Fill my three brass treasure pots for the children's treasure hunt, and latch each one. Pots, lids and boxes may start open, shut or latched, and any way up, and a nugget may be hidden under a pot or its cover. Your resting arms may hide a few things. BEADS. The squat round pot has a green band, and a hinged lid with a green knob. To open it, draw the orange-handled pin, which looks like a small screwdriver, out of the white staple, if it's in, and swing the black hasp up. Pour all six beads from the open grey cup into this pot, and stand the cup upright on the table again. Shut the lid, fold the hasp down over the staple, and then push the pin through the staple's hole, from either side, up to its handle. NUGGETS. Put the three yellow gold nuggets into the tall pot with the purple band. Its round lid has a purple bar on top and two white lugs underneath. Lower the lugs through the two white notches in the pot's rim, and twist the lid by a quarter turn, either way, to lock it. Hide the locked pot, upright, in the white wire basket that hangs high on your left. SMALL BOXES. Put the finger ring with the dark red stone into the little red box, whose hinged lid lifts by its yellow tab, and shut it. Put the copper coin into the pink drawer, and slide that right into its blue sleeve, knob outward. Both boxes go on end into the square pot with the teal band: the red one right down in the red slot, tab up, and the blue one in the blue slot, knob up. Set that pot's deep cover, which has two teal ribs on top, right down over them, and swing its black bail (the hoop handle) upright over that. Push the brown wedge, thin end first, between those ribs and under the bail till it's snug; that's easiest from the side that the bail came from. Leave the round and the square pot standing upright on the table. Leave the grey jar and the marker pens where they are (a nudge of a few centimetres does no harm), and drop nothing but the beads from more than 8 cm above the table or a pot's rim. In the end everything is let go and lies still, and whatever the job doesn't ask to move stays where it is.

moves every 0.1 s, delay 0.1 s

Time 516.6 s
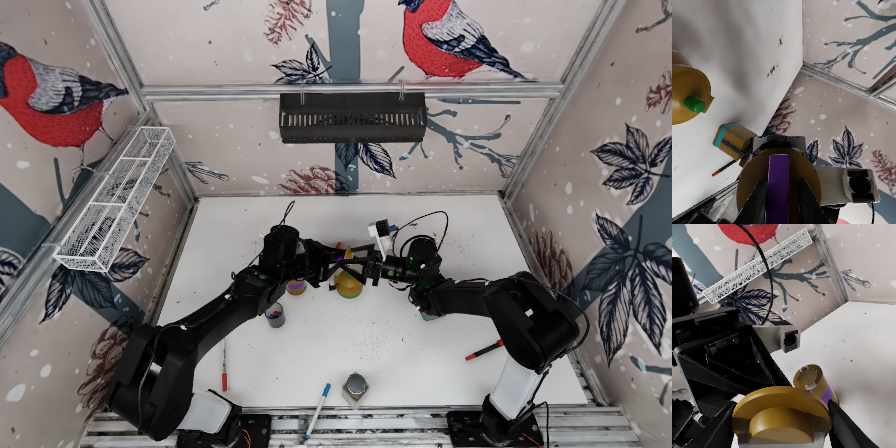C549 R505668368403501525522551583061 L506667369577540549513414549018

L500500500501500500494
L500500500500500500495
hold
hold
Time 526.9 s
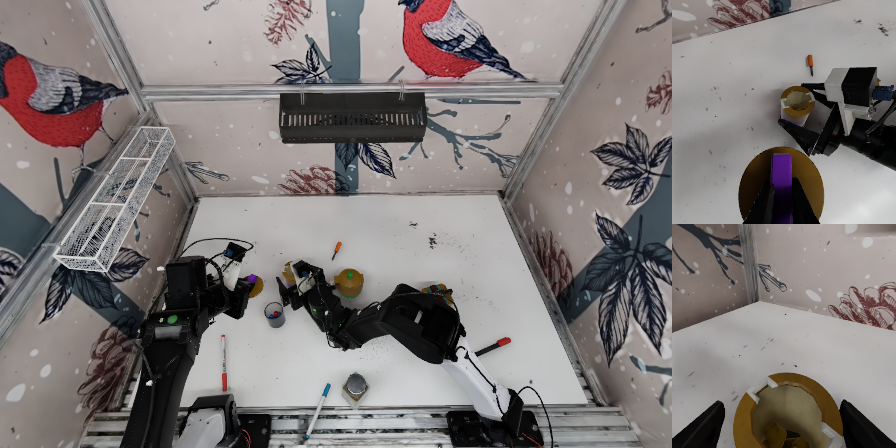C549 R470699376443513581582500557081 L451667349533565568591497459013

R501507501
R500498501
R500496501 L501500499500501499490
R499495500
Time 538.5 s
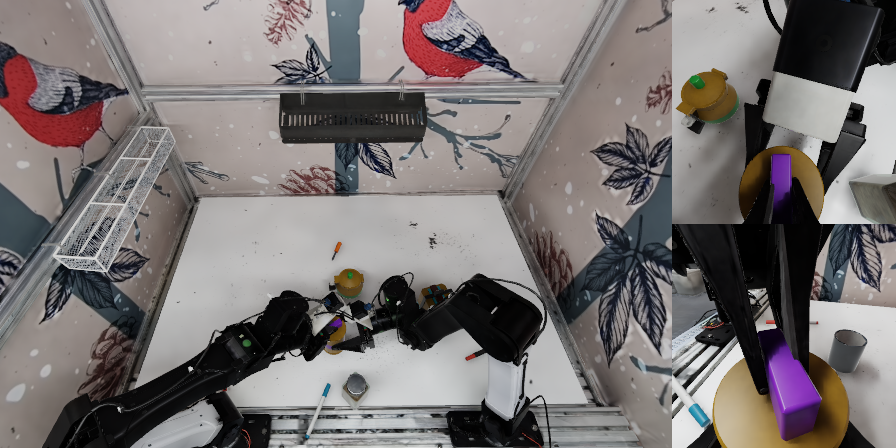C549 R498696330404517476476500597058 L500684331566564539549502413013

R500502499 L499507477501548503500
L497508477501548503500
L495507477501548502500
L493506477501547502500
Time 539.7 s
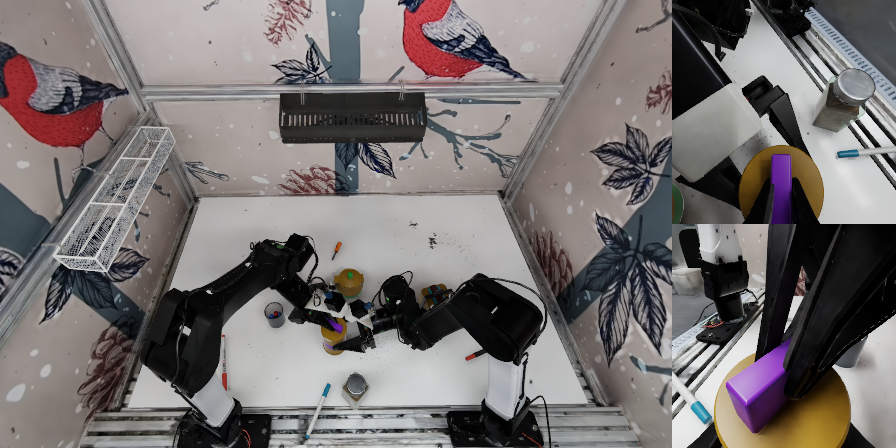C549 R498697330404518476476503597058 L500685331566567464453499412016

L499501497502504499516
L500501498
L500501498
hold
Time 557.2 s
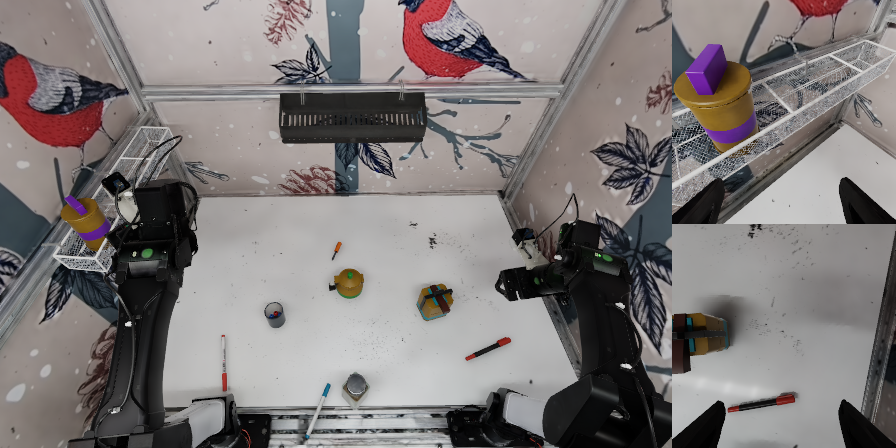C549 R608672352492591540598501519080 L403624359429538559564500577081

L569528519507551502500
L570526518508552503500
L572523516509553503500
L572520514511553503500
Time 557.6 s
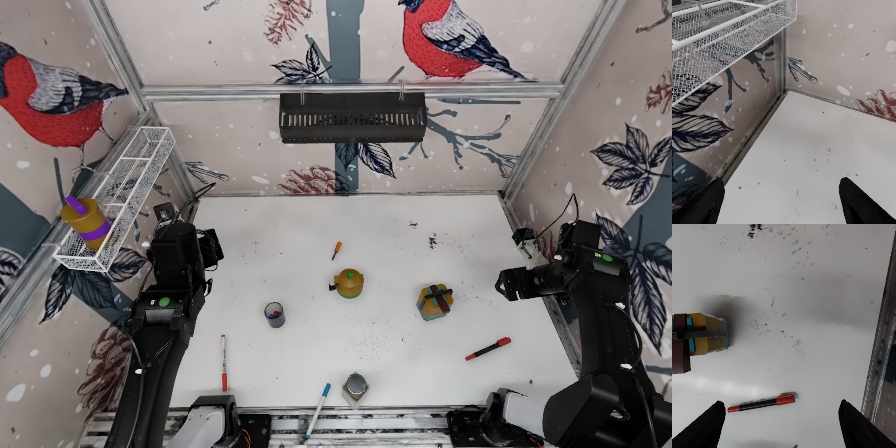C549 R608672352492591540598501519080 L422642361464542583592501539081

L573519513512553502500
L571519511512553503491
L570517510513552503491
L567518508513552503483
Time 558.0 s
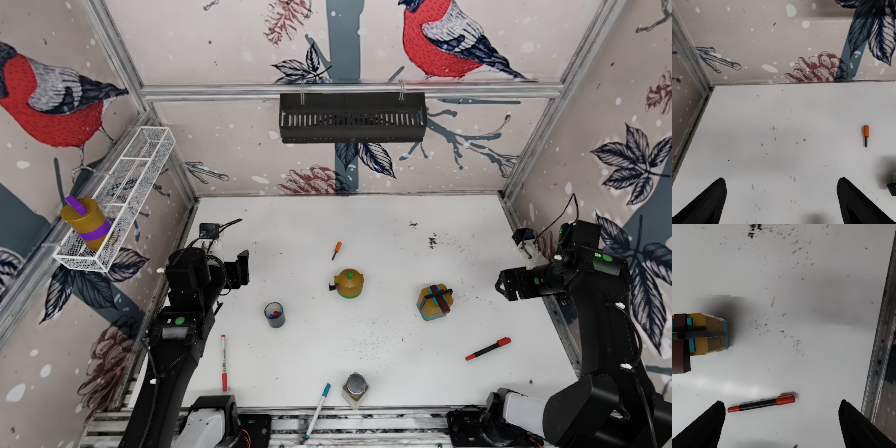C549 R608672352492591540598501519080 L441657364508542590600500491076

L565522507513551502488
L564526505512551502484
L563528502511551501489
L563530500510551500489
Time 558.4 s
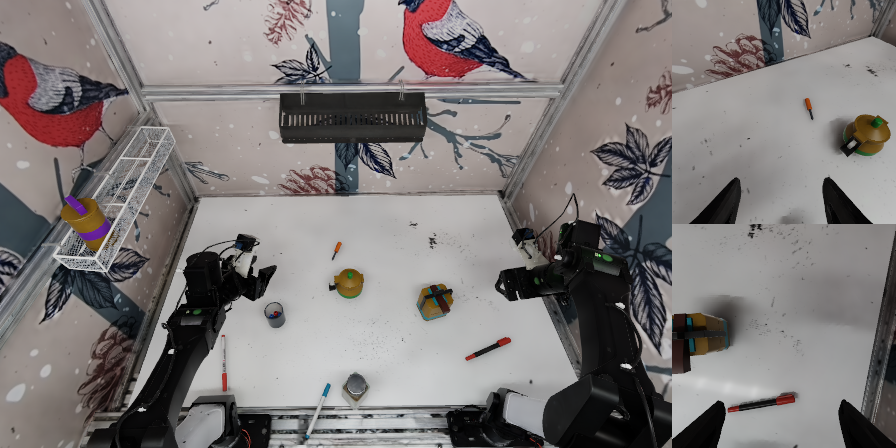C549 R608672352492591540598501519080 L459673366548543576585498448055

L563532496509552499494
L562533493508552498500
L560529495509552497500
L559521508510547495500
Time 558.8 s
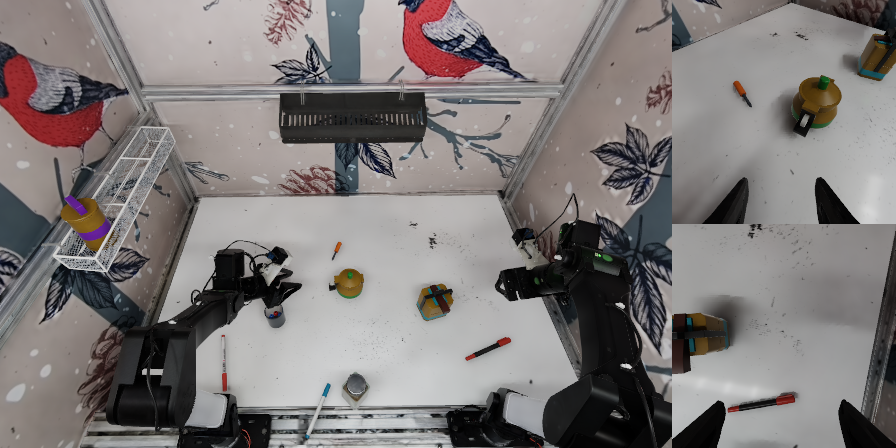C549 R608672352492591540598501519080 L476692366577547543552493415047

L557521515508542494500
L538509510506529493500
L520497500505518493500
L506488491503509494500
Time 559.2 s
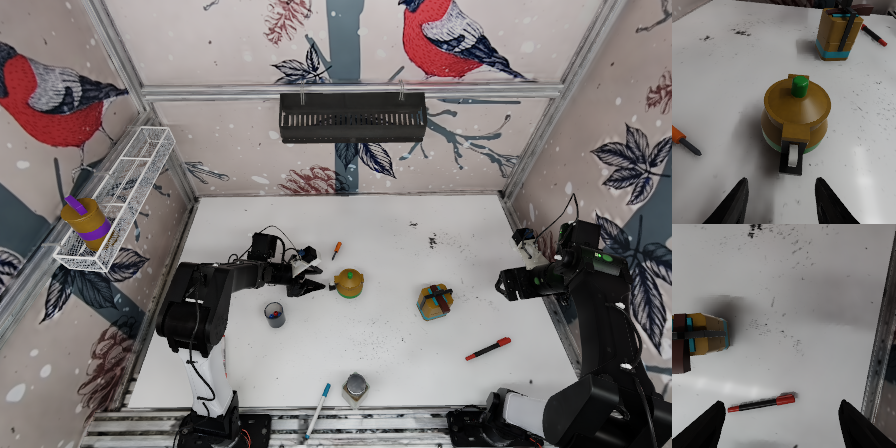C549 R608672352492591540598501519080 L492702372588546514517497402047

L503487493502506494500
L503487496501504494500
L503486497501504494500
L502487498501503495500
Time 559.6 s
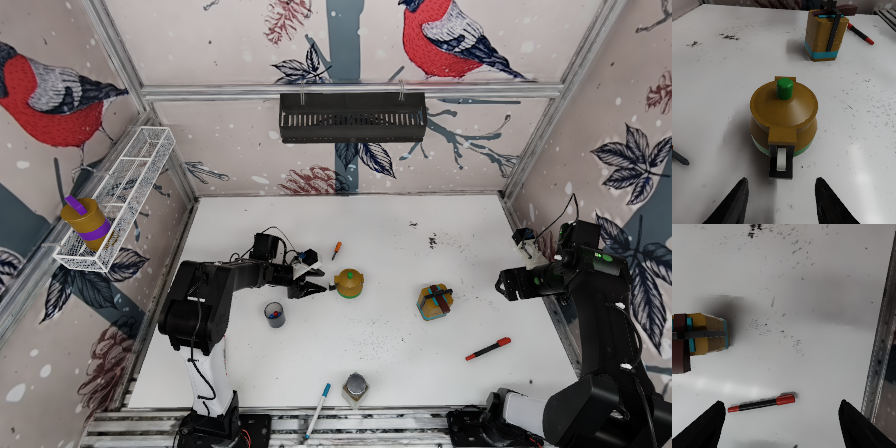C549 R608672352492591540598501519080 L493701371589544510512498401047

L501490500501502497500
L500493500
L499496501
L499497501
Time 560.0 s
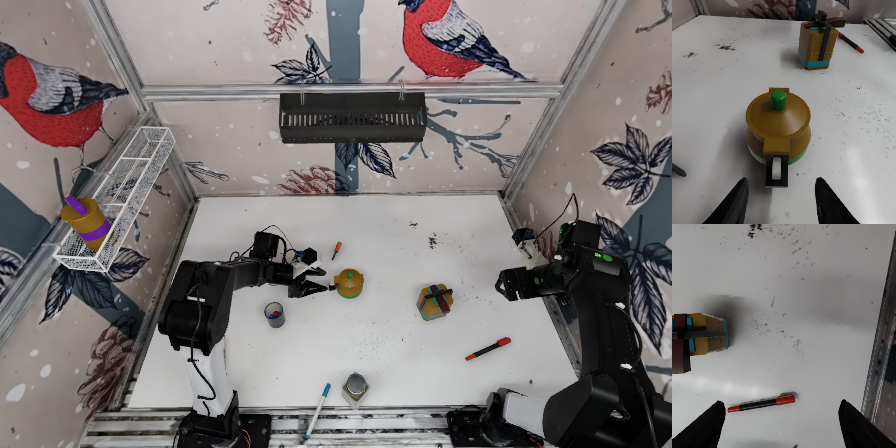C549 R608672352492591540598501519080 L493699370591541508509497400047

L499498502
L499498502
hold
hold
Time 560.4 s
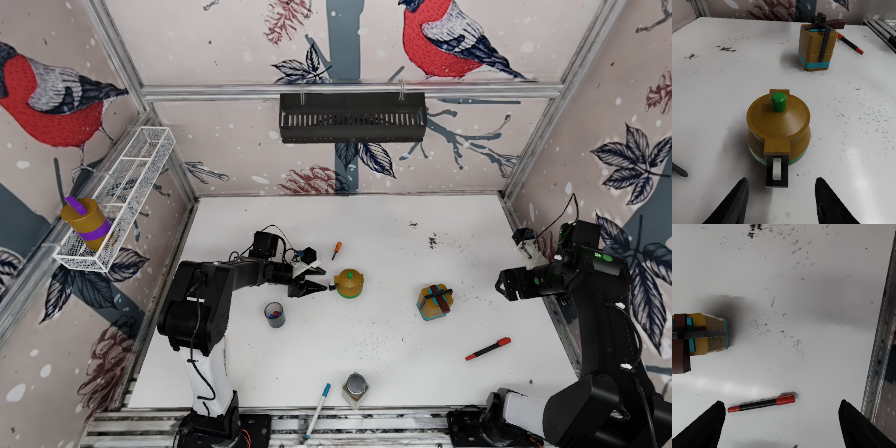C549 R608672352492591540598501519080 L493699370591540508510498400047

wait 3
L504510504502499500500
L507519508503500500500
L511527508
L512537504
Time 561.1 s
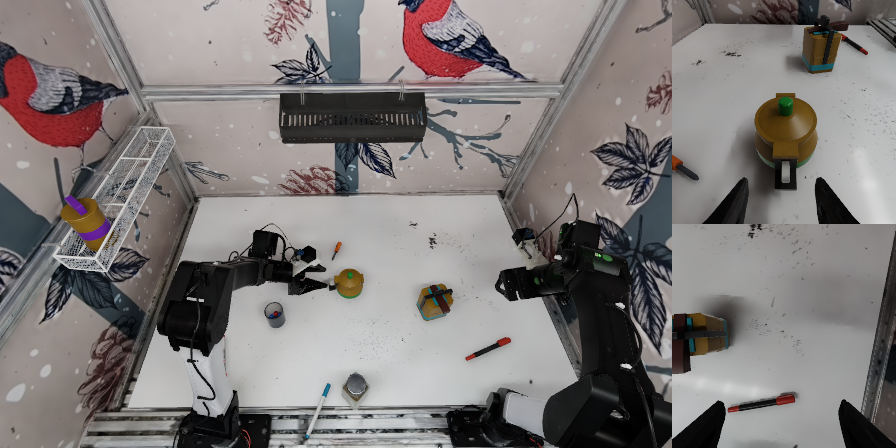C549 R608672352492591540598501519080 L494698372592539510510502401047

L514539498496500501500
L515538494495501502500
L510531493495500502500
L506526493496499503500
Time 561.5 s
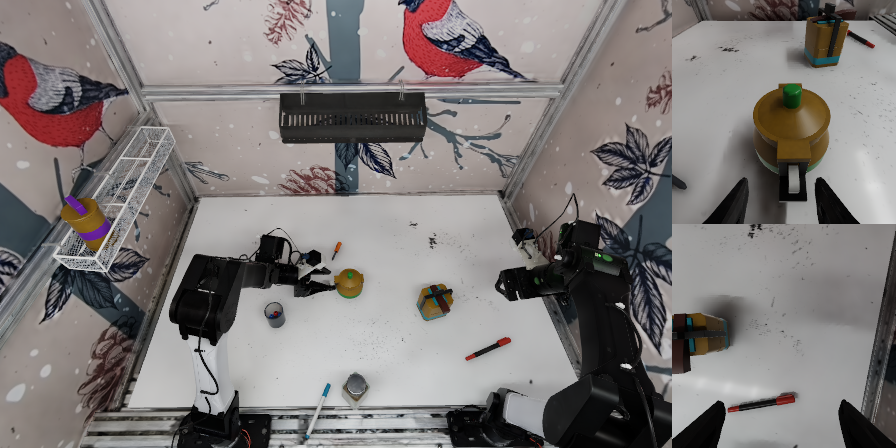C549 R608672352492591540598501519080 L497705373592538509509502400047

L502521494496499503500
L501520494496499503500
L502520493496499503500
L502520494496499503500
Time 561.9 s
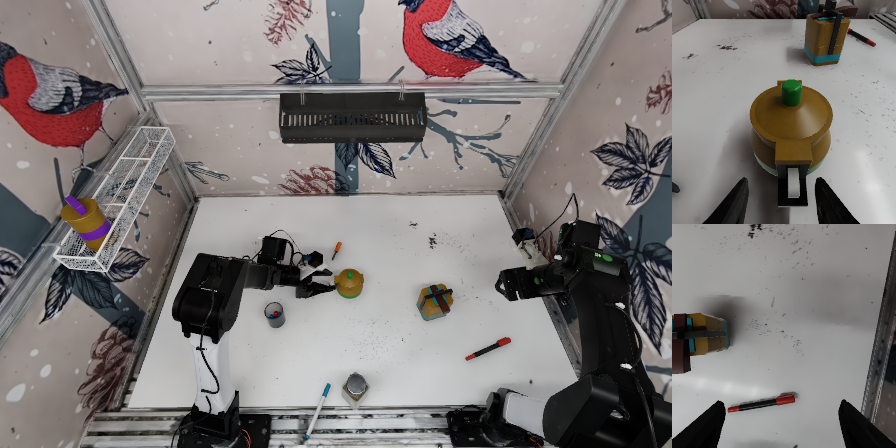C549 R608672352492591540598501519080 L498706373592538509509502400047

L501518494496499502500
L501512496497500502500
L500505499
hold
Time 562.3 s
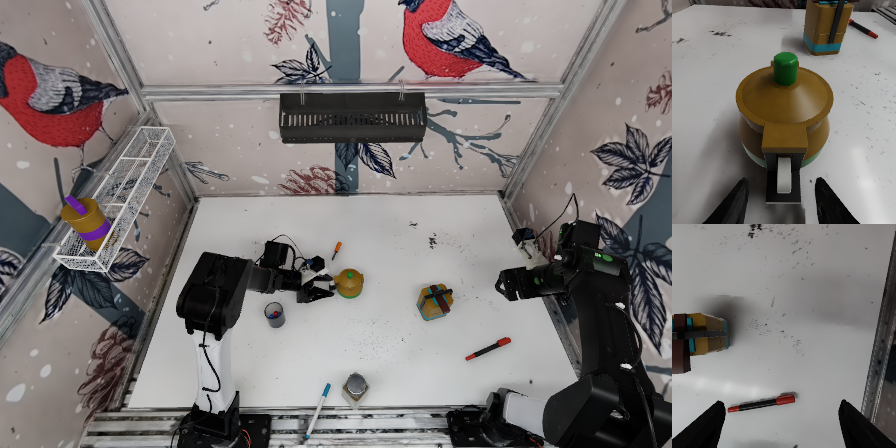C549 R608672352492591540598501519080 L498711372591540508510498400047

hold
L500499500500500500495
L500499500500500500495
L500499500500500500494
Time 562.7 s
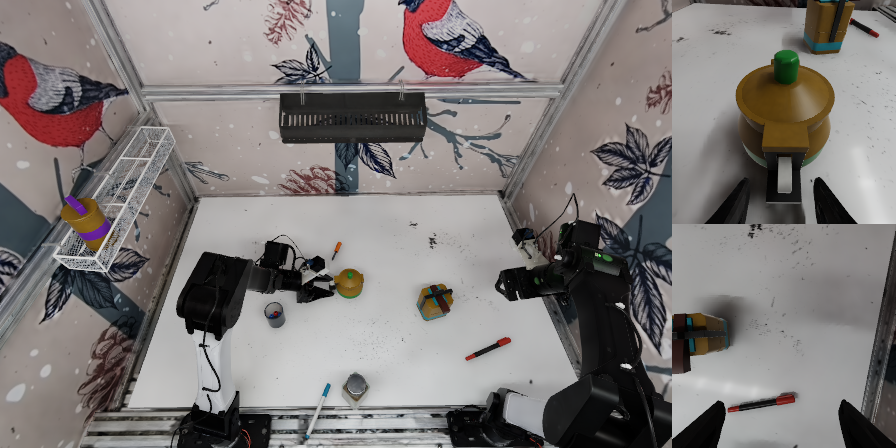C549 R608672352492591540598501519080 L498711372591541508510498400044

L500499500500500500494
L500499500500500500494
L500499500500500500494
L500499500500500500494
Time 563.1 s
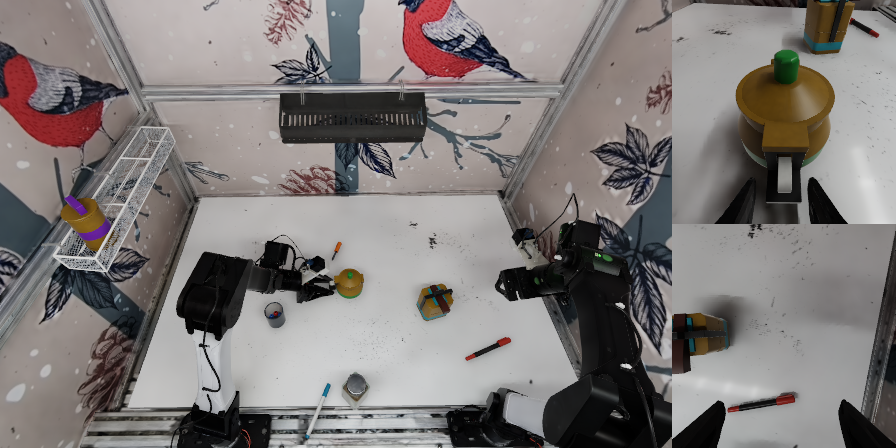C549 R608672352492591540598501519080 L498711372591541508510498400035

L500499500500500499494
L500499500500500500494
L500499500500500500494
L500499500500500500494
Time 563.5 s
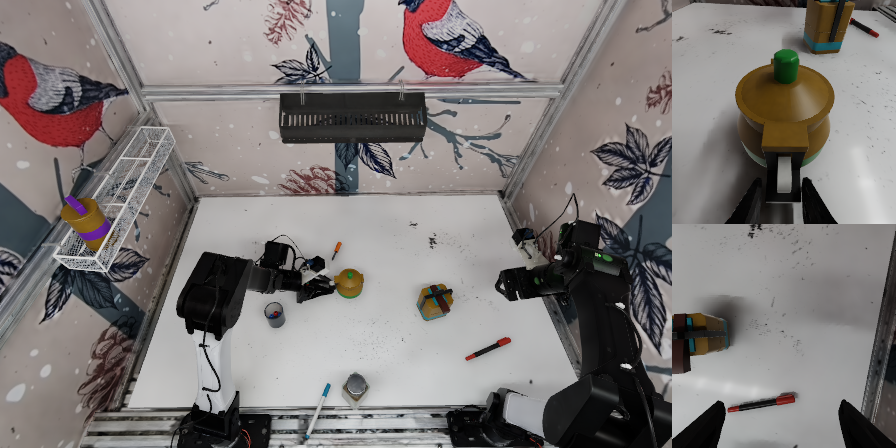C549 R608672352492591540598501519080 L498711372591541508510498400027

L500499500500500499494
L500499500500500499494
L500499500501500499494
L500499500501500499495
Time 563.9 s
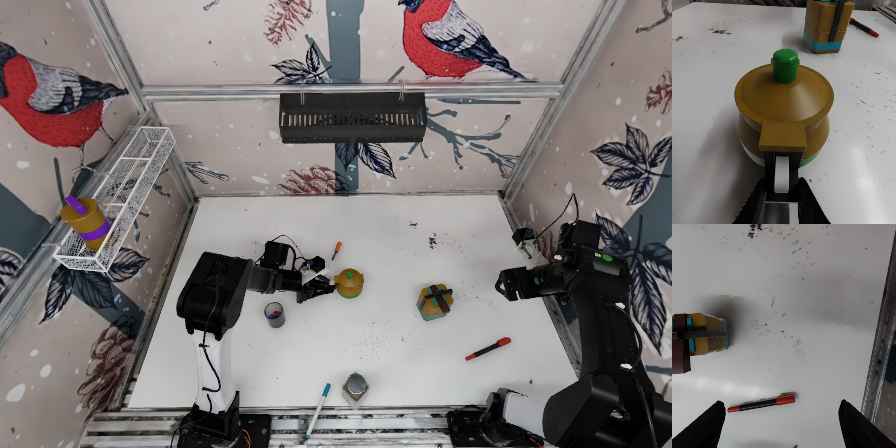C549 R608672352492591540598501519080 L498711372591541508510498400022

L500499500501500499495
L491508494496500515507
L481517488491499530500
L475513487490498541500
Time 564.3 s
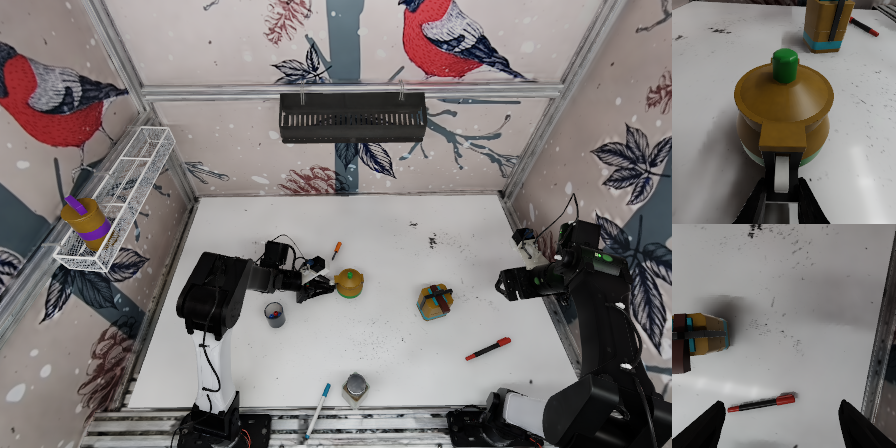C549 R608672352492591540598501519080 L498711372590544508510498400022

L472510487491498546500
L470507487492499548500
L469505486492499549500
L468502484491499549500
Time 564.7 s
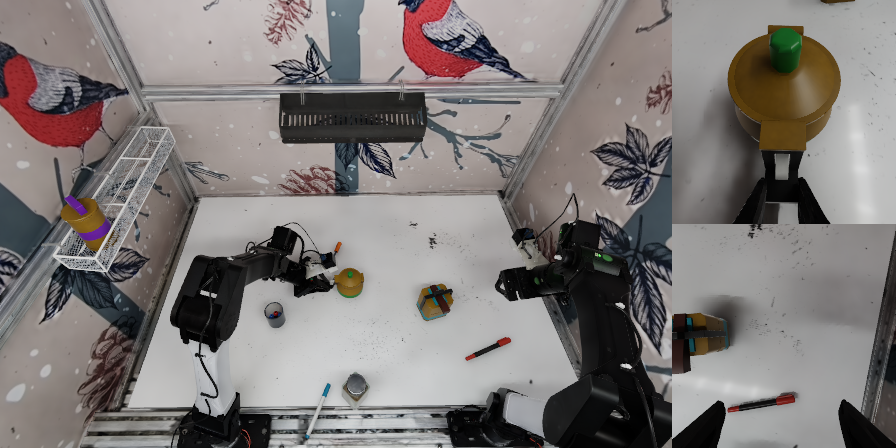C549 R608672352492591540598501519080 L494709371569572506511497401022

L466499481490499550500
L468489482490500548500
L471480483490499545500
L484474487492500536500
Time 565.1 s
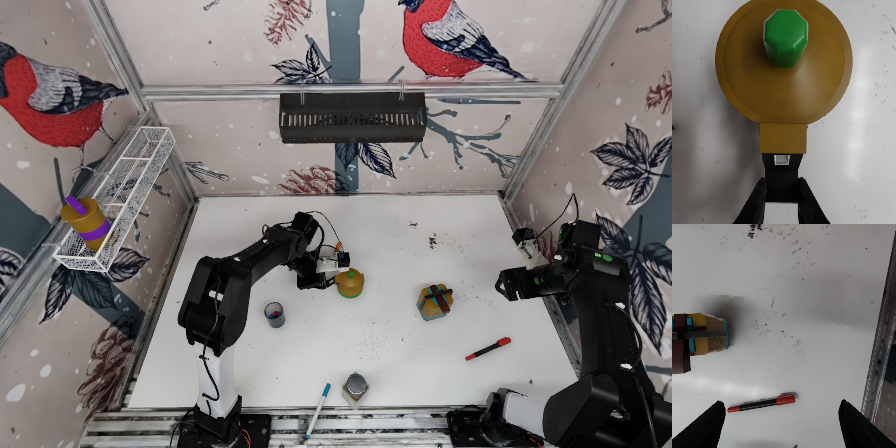C549 R608672352492591540598501519080 L491704371535594503511499401022

L495471492494500529500
L501471493495499519500
L504472493496498511500
L507477496497498506500
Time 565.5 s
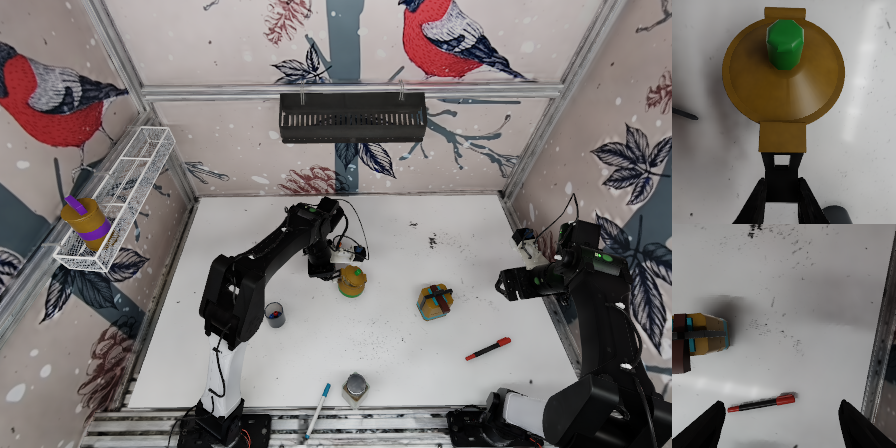C549 R608672352492591540598501519080 L495694372514599501509500400022

L512480500499499503500
L509489500
L502495499499499503500
L496499498498498503500
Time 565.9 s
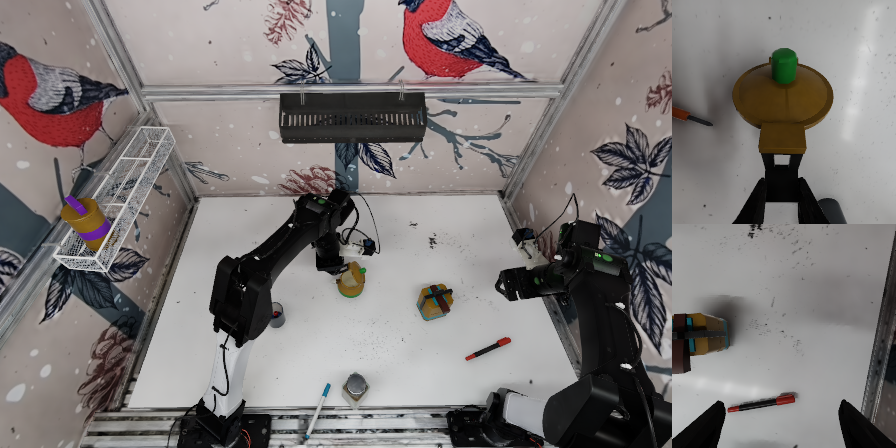C549 R608672352492591540598501519080 L499688372513599502508501400022

L495499499499498503500
L495499499499499503500
L495499499
L496499499
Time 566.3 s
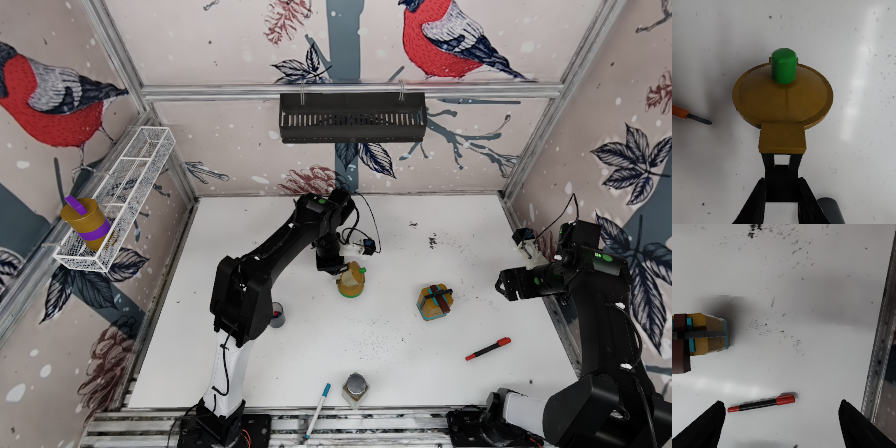C549 R608672352492591540598501519080 L499688372513599502509500400022

L496500499
L497500499499500501525
L497501499499500501525
L498500499500500501515
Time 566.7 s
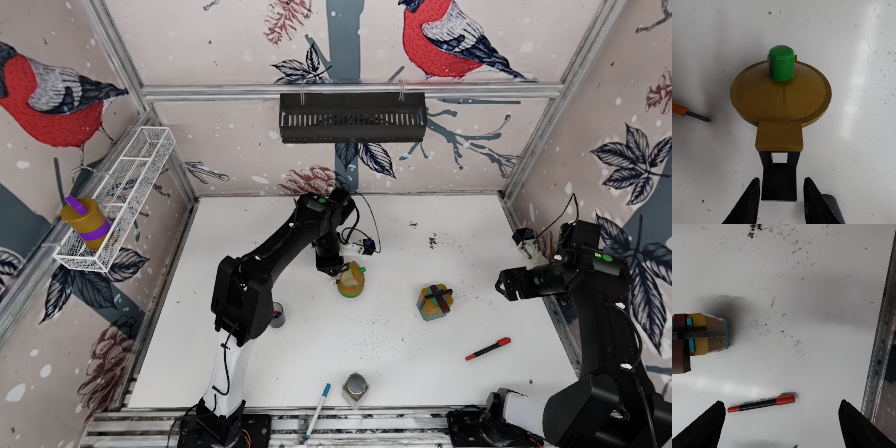C549 R608672352492591540598501519080 L499688372511599501509500400038

hold
hold
hold
hold
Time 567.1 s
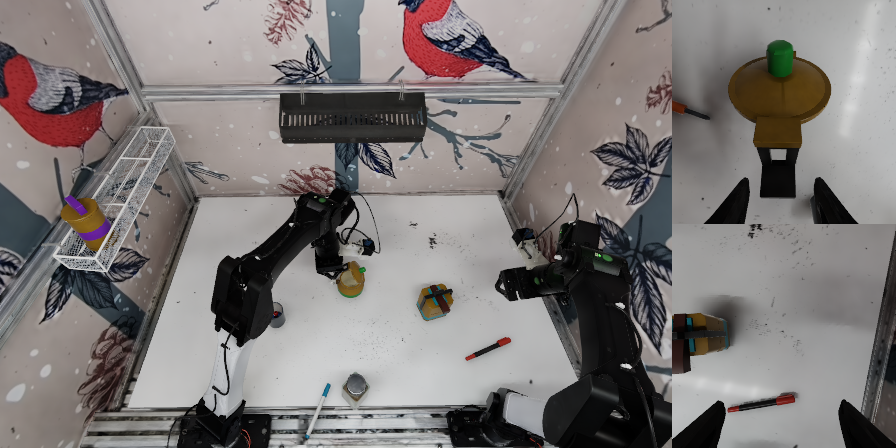C549 R608672352492591540598501519080 L498688372511599501509500400045

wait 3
L507484506502502493500
L514467511505504487500
L511468510506505478500
L502478506505506472500
L487494498502505469500
L483495498504504465500
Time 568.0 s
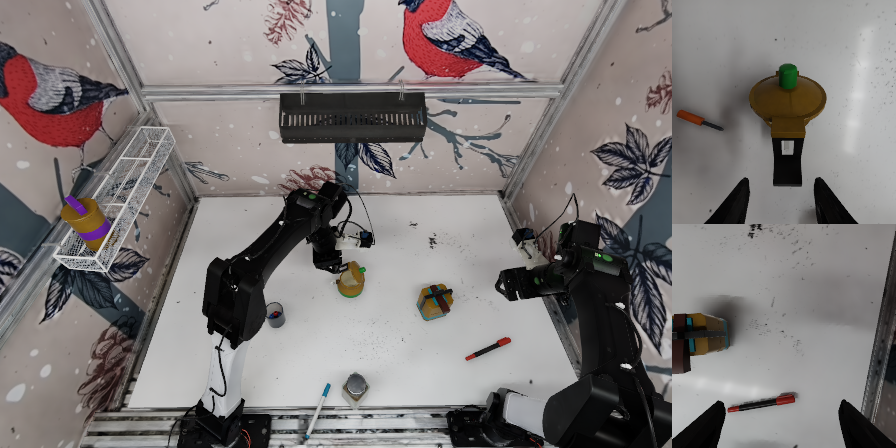C549 R608672352492591540598501519080 L498684373526597502508500400045

L488493501507504463495
L492492502509505464495
L501487506511507463494
L506482506513509462494
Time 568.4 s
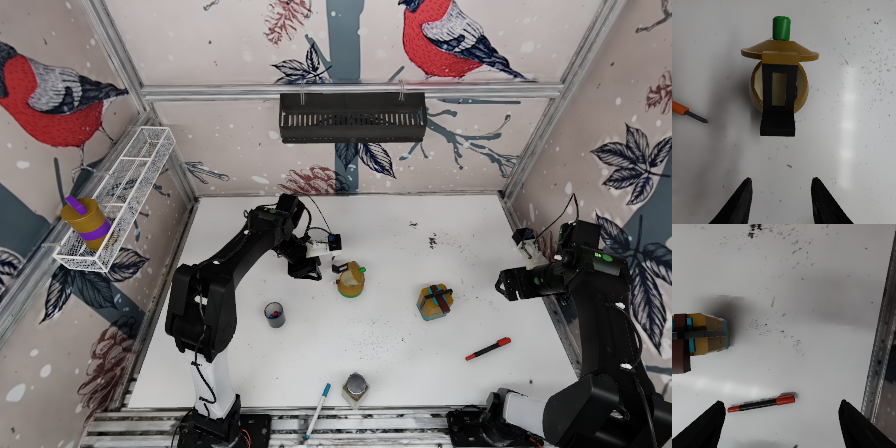C549 R608672352492591540598501519080 L489689370551586502511495401041

L496491503510505464494
L483502498506501467494
L486499498504501475494
L497490501506502483494
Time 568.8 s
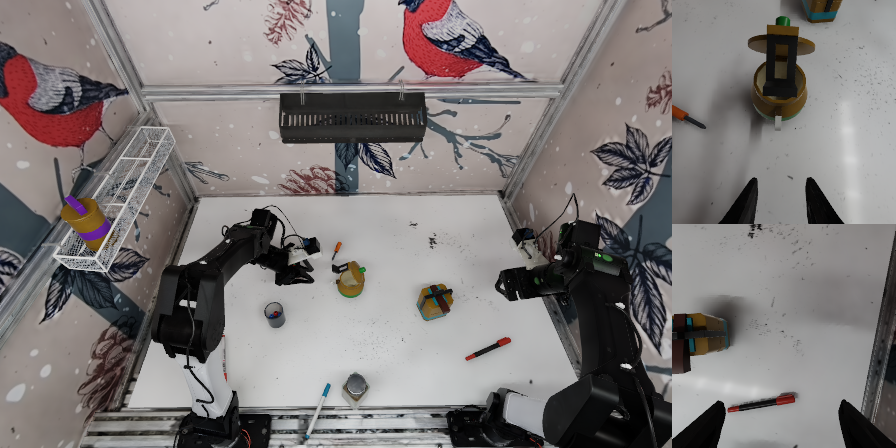C549 R608672352492591540598501519080 L483694370573569504512494401032

L508484504508504488494
L510487500506504491494
L508489498504504493494
L507491497503503493494
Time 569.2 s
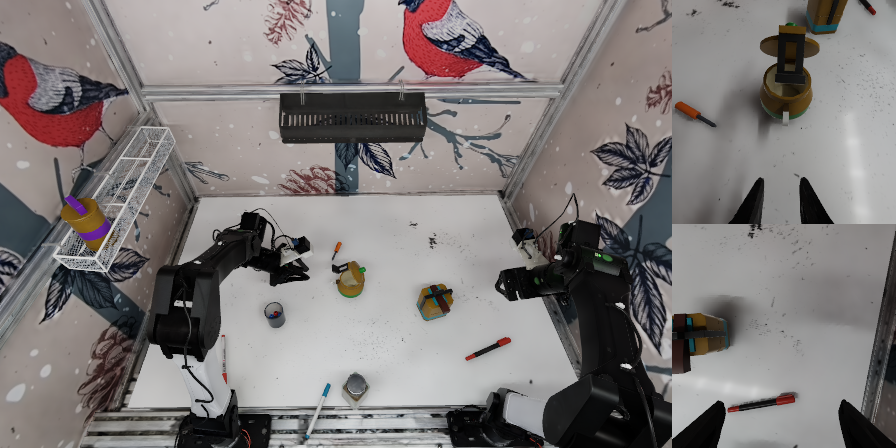C549 R608672352492591540598501519080 L481693371578563507512497401024

L506492497502503495494
L504494497501502496494
L503495499501501498494
L501496499501500499494
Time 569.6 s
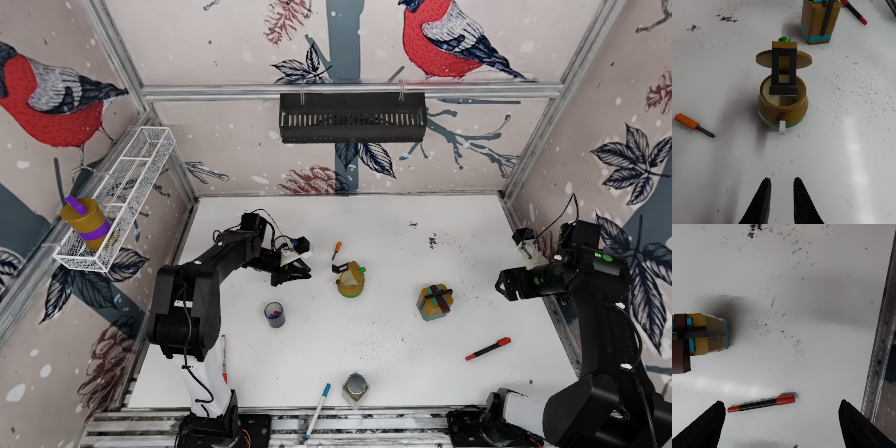C549 R608672352492591540598501519080 L483691371581559506509498400015

L500498499501500500495
L500498500500500500495
L500499500500500501495
L500500500500500501495
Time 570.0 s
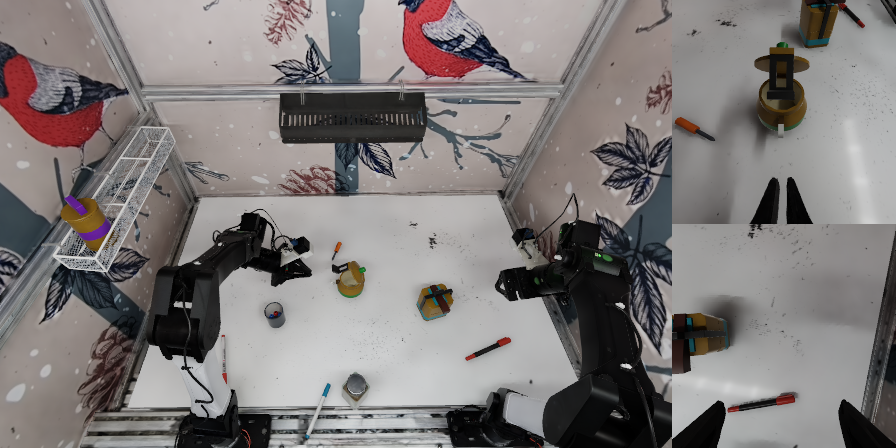C549 R608672352492591540598501519080 L483691371581558506509498400005

hold
hold
hold
L510499505500498501500
L521499509500497501500
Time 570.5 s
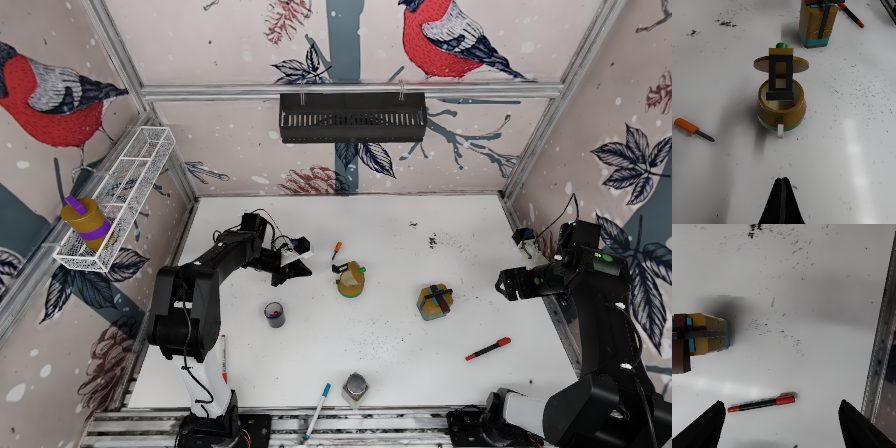C549 R608672352492591540598501519080 L484690371581558506508498400000

L530499507499497501500
L531501505498497502500
L526496506498497502500
L522491507499496502500
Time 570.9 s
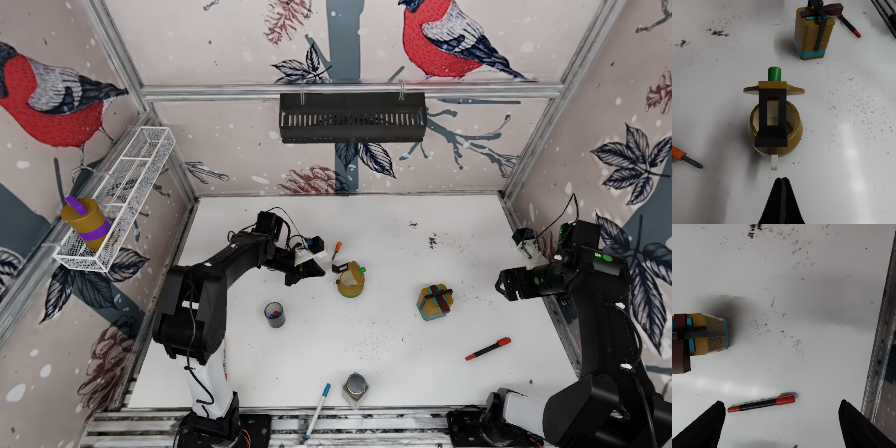C549 R608672352492591540598501519080 L494690370582557503506496400000

L520484511501496502500
L520477514503495502500
L521474515504495502500
L522474515504496501500
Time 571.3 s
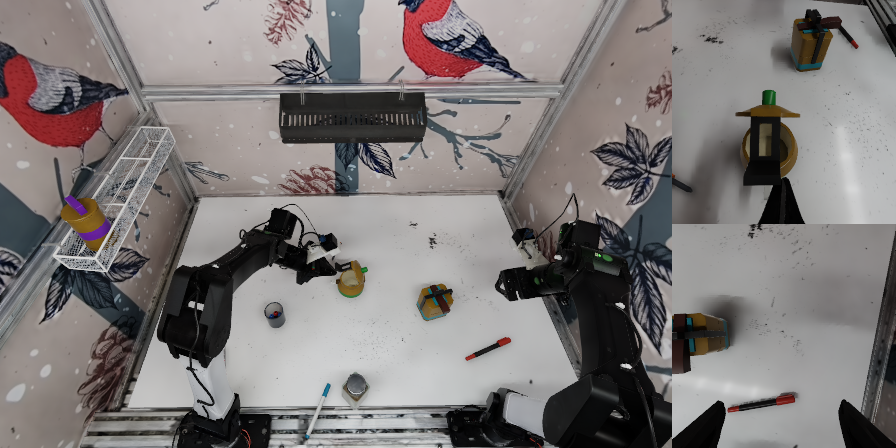C549 R608672352492591540598501519080 L501686369581558502506494400000

L524477515503496501500
L525480514503496501500
L527485512502497501500
L528490511502498501500
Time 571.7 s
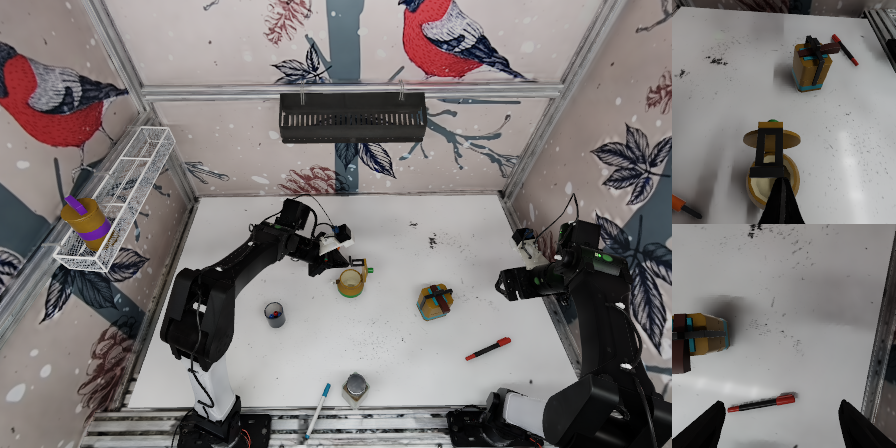C549 R608672352492591540598501519080 L509679370582557503506496400000

L520496512502497501500
L510503513502496502500
L502509514501496502500
L500509515501496502500
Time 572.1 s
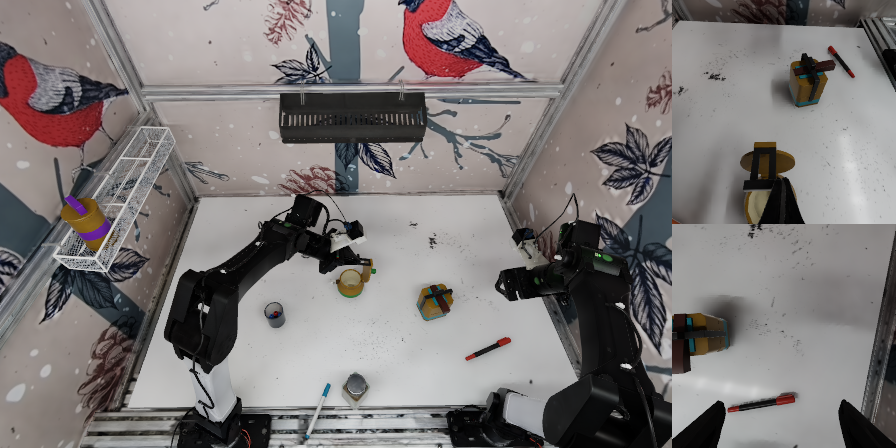C549 R608672352492591540598501519080 L515674370582557503505498400000

L500509515501496502500
L500509515501496502500
L500508513501497502500
L500503510
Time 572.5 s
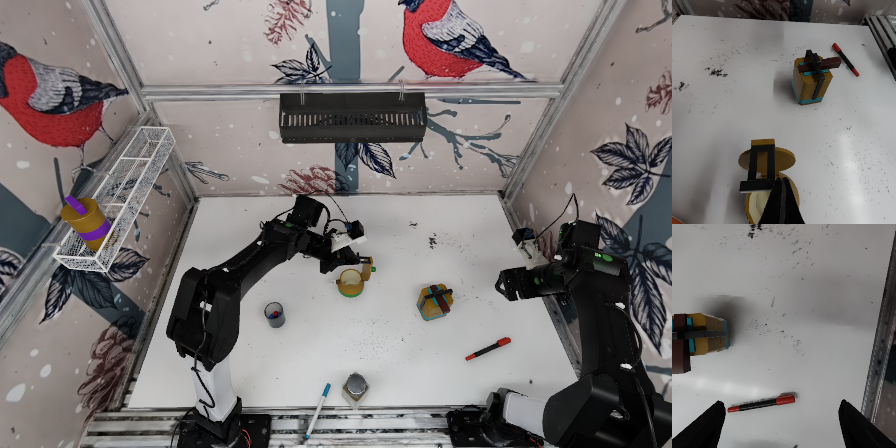C549 R608672352492591540598501519080 L515677371581558504507497400000

L500499506
L500498503
hold
hold
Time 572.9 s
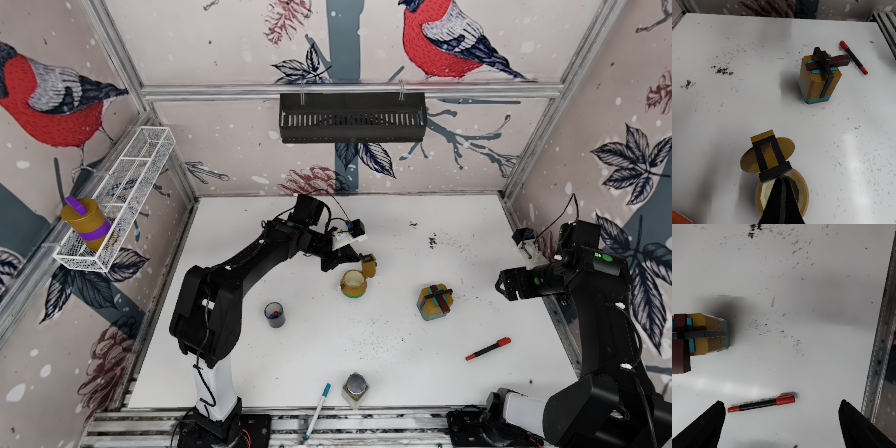C549 R608672352492591540598501519080 L516677373581559506508499400000

hold
hold
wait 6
L488486499502501498500
L475473500503501497500
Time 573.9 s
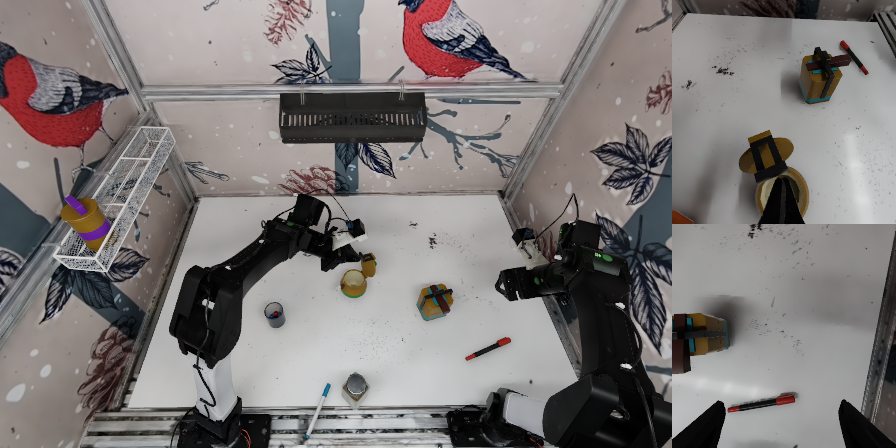C549 R608672352492591540598501519080 L516677373581559506508499400000

L462475497506499494500
L454478492508496492500
L450496475508495490500
L449512465507494489500
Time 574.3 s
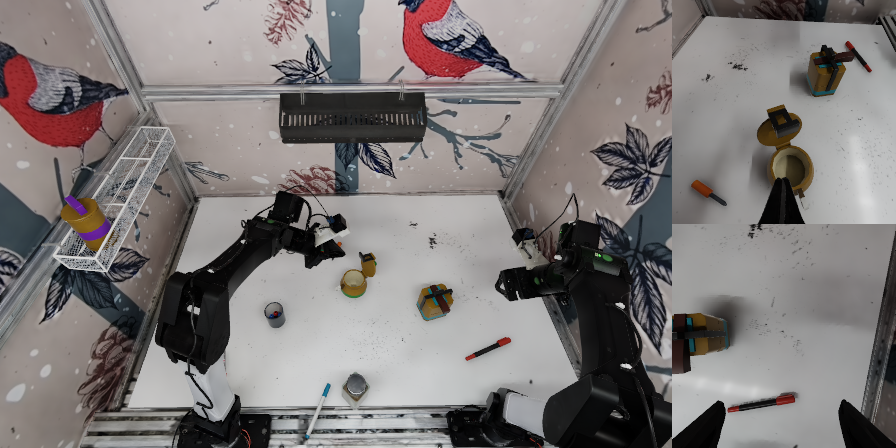C549 R608672352492591540598501519080 L503674374582556512514501401000

L445525458505493489508
L443528457505492489508
L441521457506490488525
L441516456507490488520
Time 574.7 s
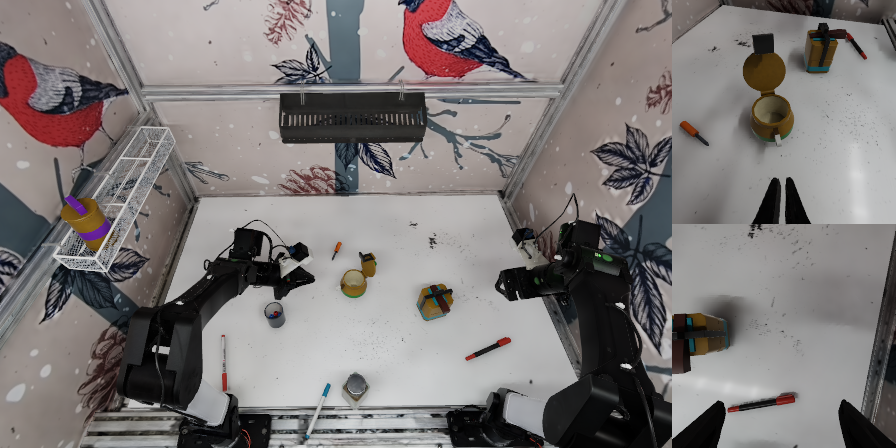C549 R608672352492591540598501519080 L483685360584550522526497404010

L446506460510492489534
L452501463513494491524
L454509471515494494536
L452520476515492496524
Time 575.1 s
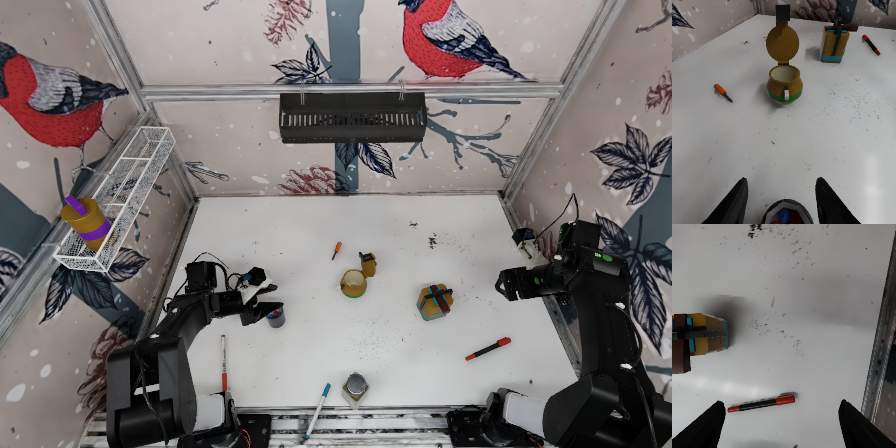C549 R608672352492591540598501519080 L462688352582541540542504409053

L466544475504492492519
L481563471494494488507
L499548474493498489500
L505522483499500493500
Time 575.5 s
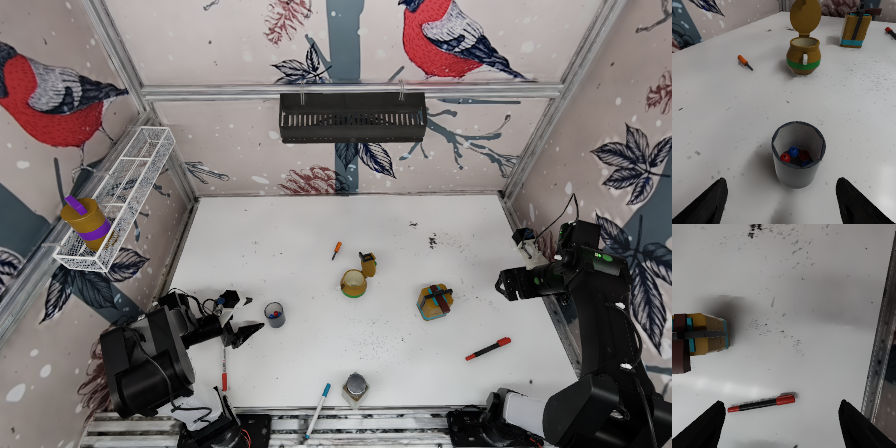C549 R608672352492591540598501519080 L449703346579536549553499415077

L505498493506501498500
L505495494504501497500
L506496493502500496500
L506496492500500495500
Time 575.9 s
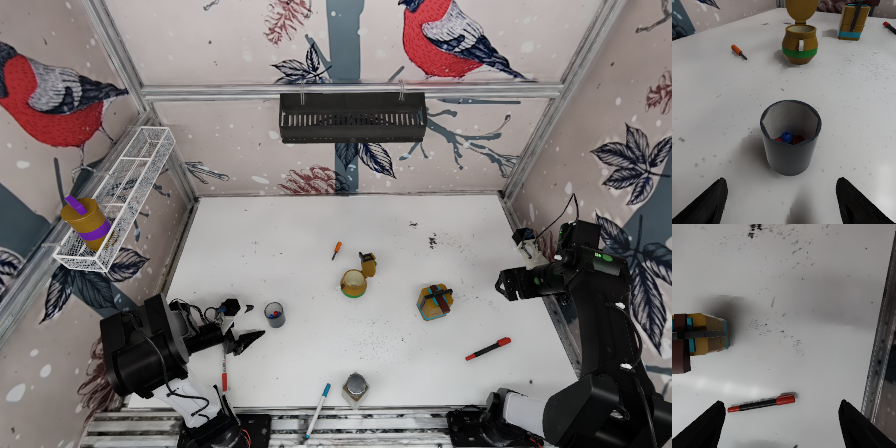C549 R608672352492591540598501519080 L449707345580535549552501414077

L506497492499500496500
L504497495499500497500
L502498496
L501499498
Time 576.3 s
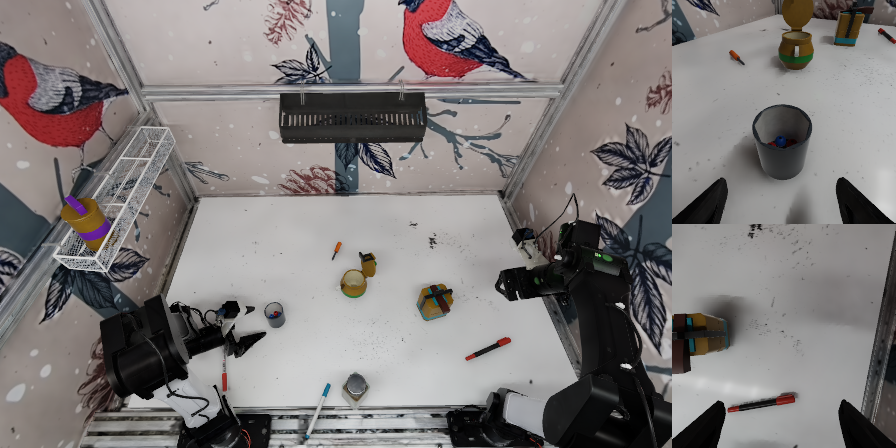C549 R608672352492591540598501519080 L450706343581533549552500414077

hold
hold
hold
hold
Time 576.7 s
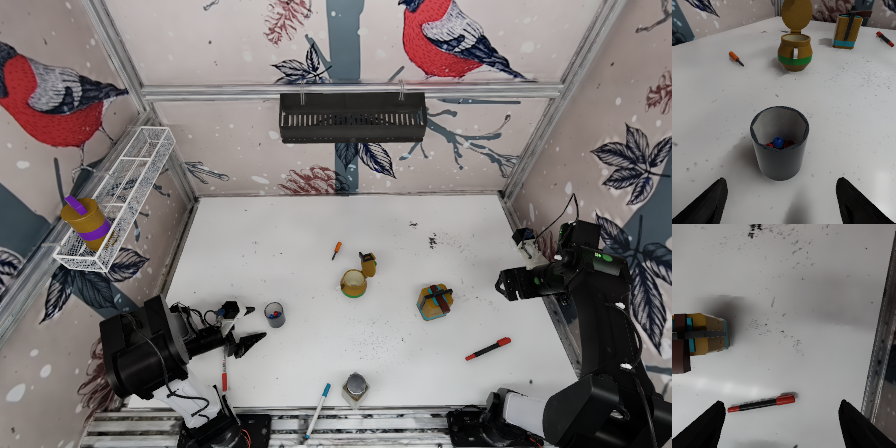C549 R608672352492591540598501519080 L450705343581532549552499414077

L502502509501498501500
L504504519502496501500
L508504522503497501500
L509502524503498502500
